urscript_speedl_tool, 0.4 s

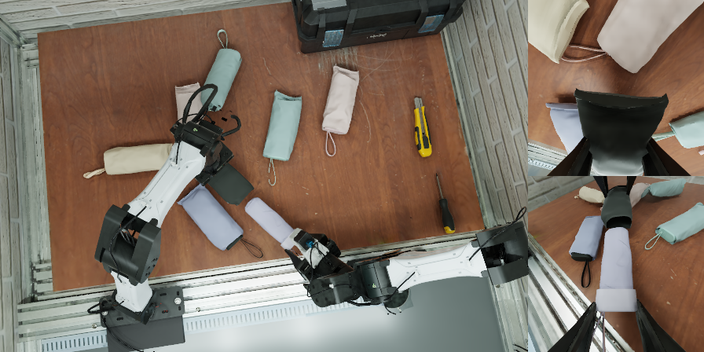R 86 1119 33, -62 60 50, 67 7 74, 52. L -122 1118 223, 0 100 -1, 71 1 71, 51. Camera 1193, 1 98 18, 100 -1 0

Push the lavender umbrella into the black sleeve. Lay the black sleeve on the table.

speedl(in_tool([0.000, 0.000, 0.000, 0.00, 0.00, 0.00]), a=5) # right
rq_move(146) # right
speedl(in_tool([-0.022, 0.000, 0.000, 0.00, 0.00, 0.00]), a=5) # left
rq_move(144) # left
